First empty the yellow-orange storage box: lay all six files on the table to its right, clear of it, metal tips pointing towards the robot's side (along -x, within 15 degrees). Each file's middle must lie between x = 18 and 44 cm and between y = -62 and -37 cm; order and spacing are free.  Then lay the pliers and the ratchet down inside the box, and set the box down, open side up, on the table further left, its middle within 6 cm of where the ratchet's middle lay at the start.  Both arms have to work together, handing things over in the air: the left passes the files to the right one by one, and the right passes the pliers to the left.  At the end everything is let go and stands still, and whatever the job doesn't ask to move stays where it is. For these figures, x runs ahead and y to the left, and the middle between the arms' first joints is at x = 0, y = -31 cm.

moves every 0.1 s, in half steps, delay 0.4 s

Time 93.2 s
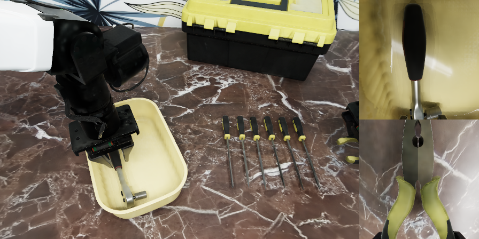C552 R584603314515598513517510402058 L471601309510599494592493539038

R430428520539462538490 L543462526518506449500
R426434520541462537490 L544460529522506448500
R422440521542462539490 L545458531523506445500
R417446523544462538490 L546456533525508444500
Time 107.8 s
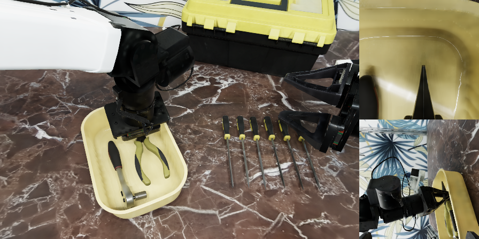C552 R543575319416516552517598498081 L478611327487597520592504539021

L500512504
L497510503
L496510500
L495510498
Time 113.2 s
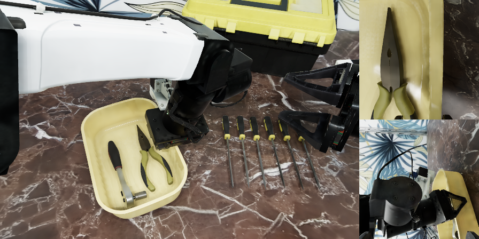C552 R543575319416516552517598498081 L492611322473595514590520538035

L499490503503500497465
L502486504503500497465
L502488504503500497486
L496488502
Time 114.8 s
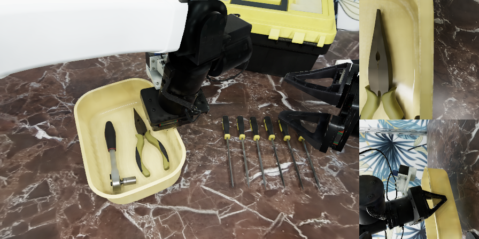C552 R543575319416516552517598498081 L490596327479596519592512538004

L424500542501520502497
L426498546503522501497
L430498546503522501497
L429500549503524501497
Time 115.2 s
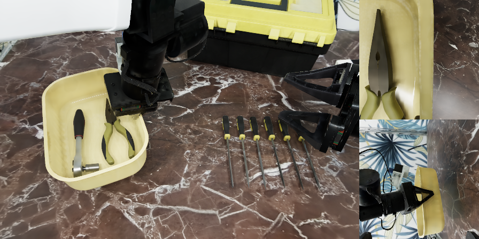C552 R543575319416516552517598498081 L474595330477596516592517534004

L429502549503524501497
L431502548504524498497
L431500548504524498497
L433500552506524498497
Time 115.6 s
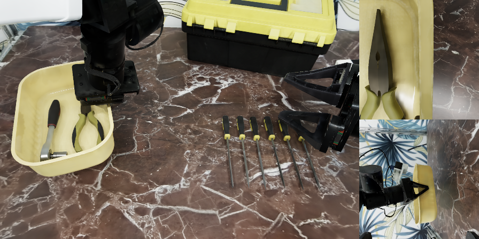C552 R543575319416516552517598498081 L461595335477596517594517529004

L433498553506524498497
L432498556506524498497
L432498556506524498497
L432498556508524499497
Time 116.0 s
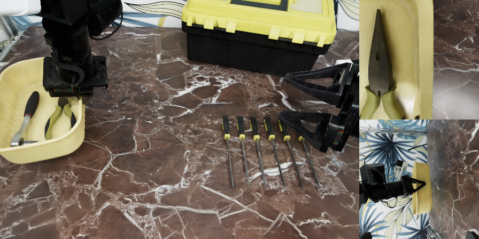C552 R543575319416516552517598498081 L447595340478596518596518522004

L433498558508524499497
L432498560510524498497
L431496563510522498497
L429496568510522498497
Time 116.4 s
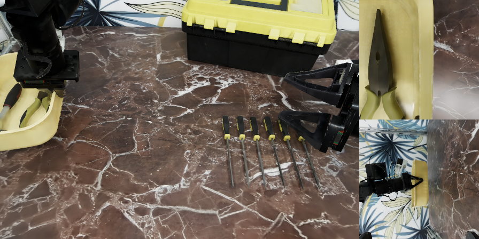C552 R543575319416516552517598498081 L434596345480596517597517516004

L429496575511524500497
L429498581513524499497
L430512583513524499497
L431522580513522499497
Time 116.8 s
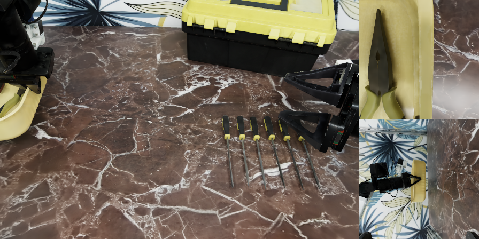C552 R543575319416516552517598498081 L420596348482597517598516510004

L445524577513520499497
L466534570515516500497
L484536565515514500497
L492540560518510501497
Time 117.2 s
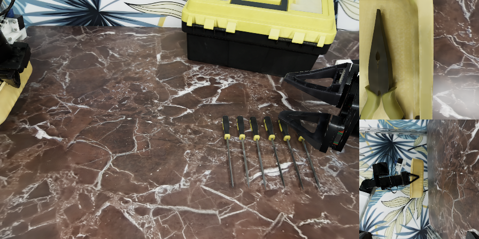C552 R543575319416516552517598498081 L408597353485597517599515503004

L495538550515508500497
L494540544513504499497
L494536544513504499497
L493534546513502501497
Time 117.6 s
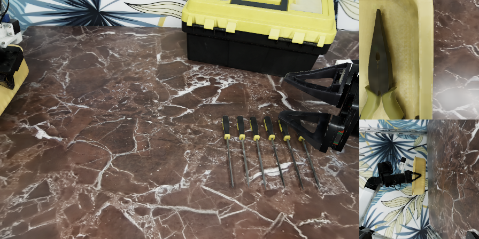C552 R543575319416516552517598498081 L404601356486597519599515498004

L492534544513502501497
L492530544513502501497
L491530542513502501497
L492530544513502501497
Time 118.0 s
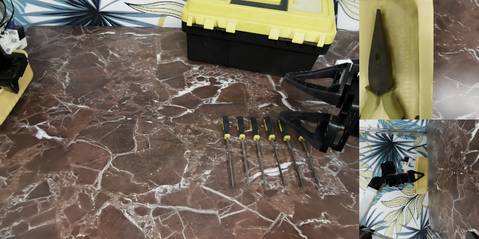C552 R543575319416516552517598498081 L405605356486597519599514496004

L491530542513502501497
L491526542512502502497
L491520541512502502497
L491516542512502502497
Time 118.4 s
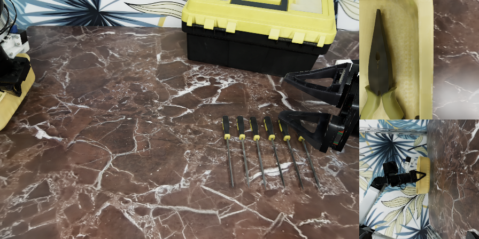C552 R543575319416516552517598498081 L405607356486597519599514497004

L491514542513502501497
L491514542513502501497
L493514540512502502497
L494510537512502502497
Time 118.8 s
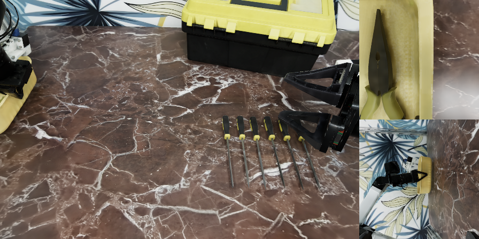C552 R543575319416516552517598498081 L405609356487597519599514497004

L495504530509502501497
L498500520506502500497
L499496513
L501494508
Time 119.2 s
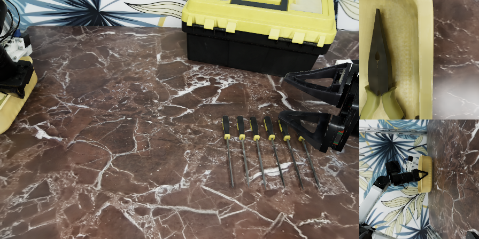C552 R543575319416516552517598498081 L404610359486597521599515496004

L502494506
L502494504
L501496502
L500496500
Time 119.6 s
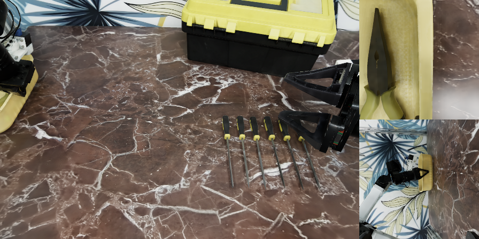C552 R543575319416516552517598498081 L403611361486596523599515496004

L500496500
L500496500
L500496500
hold
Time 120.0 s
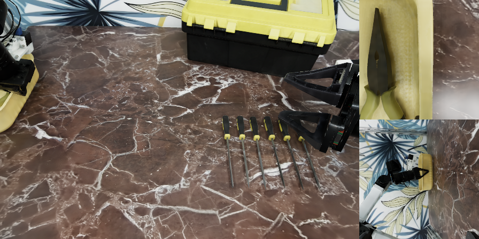C552 R543575319416516552517598498081 L404611361487596524599515496004

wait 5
L500496500500500500533
L500496500500500500533
L501500497500498500522
L504510490
L505512487
L505512487
L509482485
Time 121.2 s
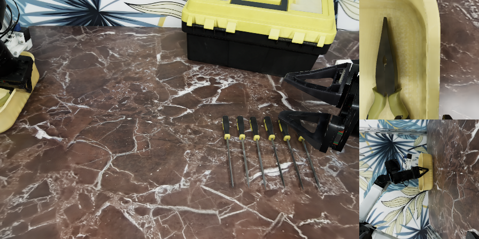C552 R543575319416516552517598498081 L403609363485595526599516496035

L514452488
L523420488
L527398493
L551394477
L571402456
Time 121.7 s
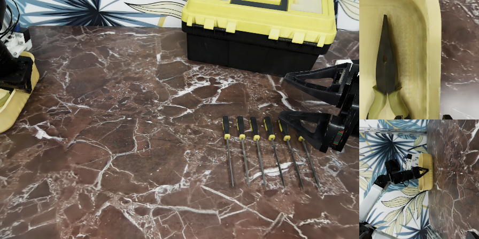C552 R543575319416516552517598498081 L403608361485596524599516496035

L576420443493498499500
L570432443493496499500
L540460460493494499500
L516482476493492499500
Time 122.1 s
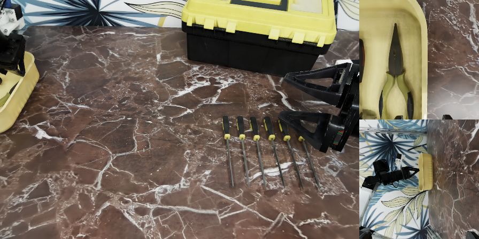C552 R543575319416516552517598498081 L409592361486595528599516496035

L502496488494494500500
L498500494496494500500
hold
hold
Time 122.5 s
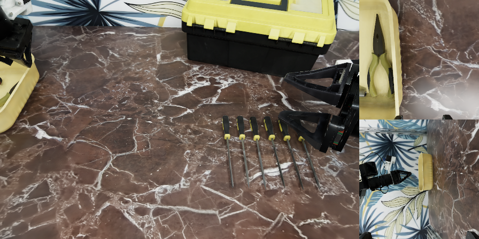C552 R543575319416516552517598498081 L418583354487596526599515494035

hold
L499504503
L501508502
L501508502
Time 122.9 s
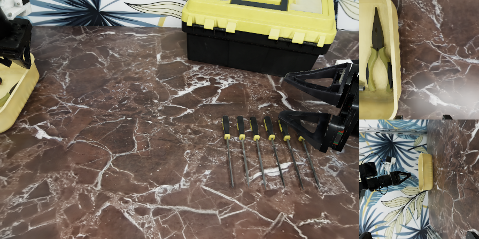C552 R543575319416516552517598498081 L418582353486596525599515495035

L501508502
L501508502
L501506502
hold
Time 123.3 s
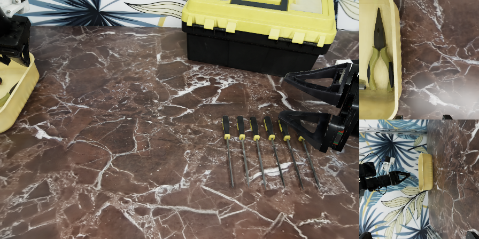C552 R543575319416516552517598498081 L418582353486596525599515497035

hold
hold
hold
hold
